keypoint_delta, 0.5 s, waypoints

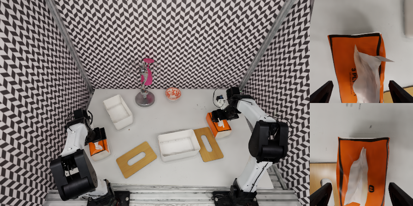R 385 792 524, -7 97 23, 98 2 20, 90. L -342 794 389, -6 98 21, 93 -2 35, 90. Camera 890, -1 77 63, 100 1 0

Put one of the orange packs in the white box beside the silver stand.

R500538501504501507505497502 L500536499493499509495497503
